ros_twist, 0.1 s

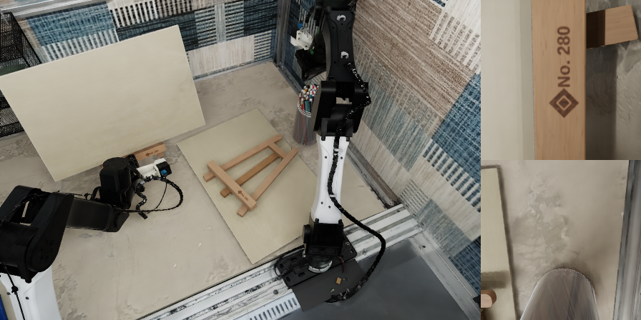R 426 -491 198, 24 5 -97, 4 -100 -4, 12. L 444 44 57, 88 -29 -38, -40 0 -92, 22. Camera -209 -4 863, 54 -24 -81, -40 -92 0

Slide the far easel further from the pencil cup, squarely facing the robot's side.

right_twist: {linear: {x: 0.000, y: 0.000, z: 0.000}, angular: {x: 0.00, y: 0.00, z: 0.00}}
right_gripper: {position: 0.012}
left_twist: {linear: {x: 0.000, y: 0.000, z: 0.000}, angular: {x: 0.00, y: 0.00, z: 0.00}}
left_gripper: {position: 0.008}
